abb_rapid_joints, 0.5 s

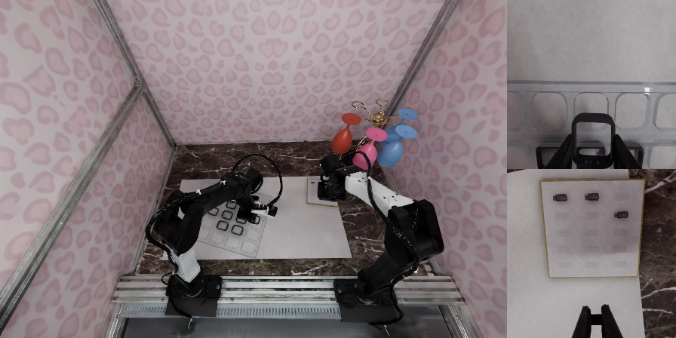R joints 17 96 68 -48 6 24, 341 -215 90, 25 -3 -97, -12 -99 0, 12. L joints -33 103 70 -54 13 70, 254 91 63, -10 -22 -97, -97 24 4, 37. Camera -117 36 887, 60 6 -79, 4 -100 -5
T_ROB_R: MoveAbsJ [17.4,95.9,68.4,-48.4,6.0,23.9], vmax, fine, tool0;
T_ROB_R: g_MoveTo 12.3;
T_ROB_L: MoveAbsJ [-32.9,102.6,69.8,-54.0,13.3,70.4], vmax, fine, tool0;
T_ROB_L: g_MoveTo 36.9;

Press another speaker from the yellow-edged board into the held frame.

T_ROB_R: MoveAbsJ [14.1,96.4,76.4,-62.8,-1.9,22.1], vmax, fine, tool0;
T_ROB_R: g_MoveTo 0.0;
T_ROB_L: MoveAbsJ [-41.8,111.5,83.0,-53.1,13.0,58.6], vmax, fine, tool0;
T_ROB_L: g_MoveTo 0.0;
